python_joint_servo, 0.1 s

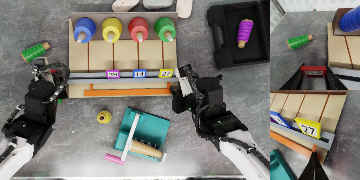R joints 15 95 43 -4 -16 3, 346 -161 33, 45 40 -80, 37 -90 -24, 0. L joints -17 94 38 13 -21 -12, 393 250 54, 75 16 -64, 13 -99 -9, 44. Camera 278 -4 719, 10 -3 -99, 0 -100 3
right.servo_j([0.264, 1.653, 0.751, -0.069, -0.271, 0.055])
right.gripper.move(0.000)
left.servo_j([-0.305, 1.638, 0.659, 0.230, -0.366, -0.209])
left.gripper.move(0.044)

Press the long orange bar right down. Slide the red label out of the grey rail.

right.servo_j([0.264, 1.660, 0.754, -0.093, -0.266, 0.055])
left.servo_j([-0.233, 1.589, 0.656, 0.192, -0.250, -0.122])
left.gripper.move(0.000)
